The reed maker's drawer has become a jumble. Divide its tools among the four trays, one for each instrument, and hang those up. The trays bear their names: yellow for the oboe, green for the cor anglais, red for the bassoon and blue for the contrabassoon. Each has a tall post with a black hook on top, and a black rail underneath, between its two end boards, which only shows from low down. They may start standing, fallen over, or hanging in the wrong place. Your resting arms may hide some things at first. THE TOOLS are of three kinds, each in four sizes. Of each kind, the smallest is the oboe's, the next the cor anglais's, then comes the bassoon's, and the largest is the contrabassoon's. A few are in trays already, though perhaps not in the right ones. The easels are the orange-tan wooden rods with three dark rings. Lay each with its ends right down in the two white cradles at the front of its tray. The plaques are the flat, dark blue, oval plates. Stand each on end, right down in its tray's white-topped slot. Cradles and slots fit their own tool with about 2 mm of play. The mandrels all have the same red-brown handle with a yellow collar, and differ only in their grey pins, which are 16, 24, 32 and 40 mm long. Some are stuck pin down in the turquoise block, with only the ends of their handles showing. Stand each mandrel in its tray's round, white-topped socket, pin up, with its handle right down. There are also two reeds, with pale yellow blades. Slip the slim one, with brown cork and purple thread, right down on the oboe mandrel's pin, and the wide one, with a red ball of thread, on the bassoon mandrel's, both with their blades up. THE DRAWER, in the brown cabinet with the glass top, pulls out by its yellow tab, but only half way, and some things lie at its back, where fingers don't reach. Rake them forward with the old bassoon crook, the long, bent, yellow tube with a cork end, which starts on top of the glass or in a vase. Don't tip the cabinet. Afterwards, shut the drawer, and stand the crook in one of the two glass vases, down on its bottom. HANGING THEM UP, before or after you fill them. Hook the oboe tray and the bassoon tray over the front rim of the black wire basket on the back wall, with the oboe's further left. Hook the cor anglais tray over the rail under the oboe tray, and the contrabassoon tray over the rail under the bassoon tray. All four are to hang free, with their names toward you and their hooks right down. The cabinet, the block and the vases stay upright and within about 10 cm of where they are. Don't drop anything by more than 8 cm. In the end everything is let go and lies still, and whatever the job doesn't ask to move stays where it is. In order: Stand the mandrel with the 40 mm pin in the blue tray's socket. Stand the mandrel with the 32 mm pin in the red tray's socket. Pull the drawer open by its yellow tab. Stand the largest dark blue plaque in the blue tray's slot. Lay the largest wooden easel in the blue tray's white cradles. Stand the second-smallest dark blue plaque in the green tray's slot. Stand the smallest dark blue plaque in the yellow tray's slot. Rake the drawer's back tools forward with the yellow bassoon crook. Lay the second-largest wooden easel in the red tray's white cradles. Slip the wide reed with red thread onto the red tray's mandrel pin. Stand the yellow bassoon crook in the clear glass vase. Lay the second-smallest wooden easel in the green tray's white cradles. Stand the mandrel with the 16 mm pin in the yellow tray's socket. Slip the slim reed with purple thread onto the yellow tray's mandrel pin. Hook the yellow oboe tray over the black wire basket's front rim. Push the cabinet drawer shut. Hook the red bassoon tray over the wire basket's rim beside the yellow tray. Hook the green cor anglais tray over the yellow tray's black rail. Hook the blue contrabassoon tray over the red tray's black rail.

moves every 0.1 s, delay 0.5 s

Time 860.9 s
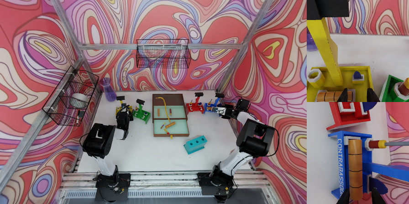C550 R623698395485567573518429568028 L447697395494528596600499507022

hold
hold
L512495492498499500500
L524490484496499499500
L531487477495498499500
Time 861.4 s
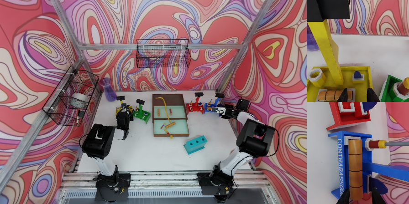C550 R623698395485567573518429568028 L446697394493528596600499508022

L531488477493496499500
L528496478490494499500
L526501480489493500500
L528498484489493500500
L529496486490492500500
L530495487490492500500
L530497489490492500500
